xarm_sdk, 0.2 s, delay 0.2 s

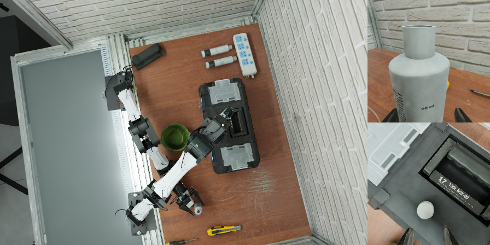R 410 54 228, 41 36 -84, 66 -75 -1, 33. L 284 -301 72, 60 -80 -1, -80 -60 0, 60. Camera 260 -65 1332, 1 13 -99, 99 -12 -1
right.set_servo_cartesian([410.4, 53.6, 227.7, -179.6, -32.9, 40.8])
right.set_gripper_position(300)
left.set_servo_cartesian([284.5, -301.1, 71.6, -144.3, -89.6, -88.9])
left.set_gripper_position(539)

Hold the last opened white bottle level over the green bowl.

right.set_servo_cartesian([410.4, 53.6, 227.8, -179.6, -32.9, 40.8])
right.set_gripper_position(301)
left.set_servo_cartesian([284.7, -301.0, 70.3, -192.4, -89.3, -40.9])
left.set_gripper_position(506)
